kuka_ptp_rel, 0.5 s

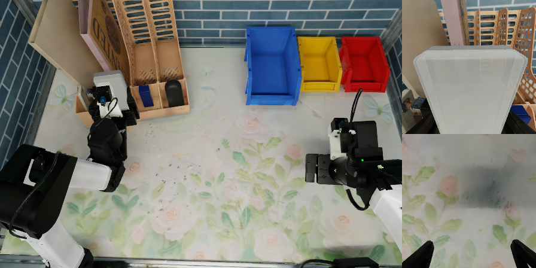R joints 5 65 44 -44 3 5, 260 -288 108, 43 -1 -90, -1 -100 0, 88. L joints -14 105 31 72 -24 0, 445 263 150, 98 18 -4, 18 -98 -1, 69. Camera -26 -11 837, 45 5 -89, 3 -100 -4

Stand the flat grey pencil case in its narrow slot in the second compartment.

R: GRIP(88.2)
L: PTP_REL {A1 0.18, A2 -0.20, A3 -0.09, A4 0.10, A5 0.34, A6 -0.01}
L: GRIP(61.7)
